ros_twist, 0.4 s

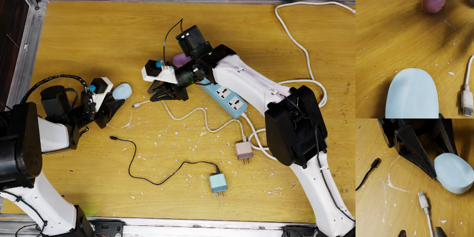R 374 143 56, -28 81 -51, 96 26 -12, 26. L 378 255 18, 64 -64 -42, -71 -71 0, 38. Camera 49 59 793, 33 2 -95, 3 -100 -1

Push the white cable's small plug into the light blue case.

right_twist: {linear: {x: -0.009, y: 0.062, z: -0.030}, angular: {x: -0.01, y: -0.02, z: -0.01}}
right_gripper: {position: 0.026}
left_twist: {linear: {x: 0.000, y: 0.000, z: 0.000}, angular: {x: 0.00, y: 0.00, z: 0.00}}
left_gripper: {position: 0.031}
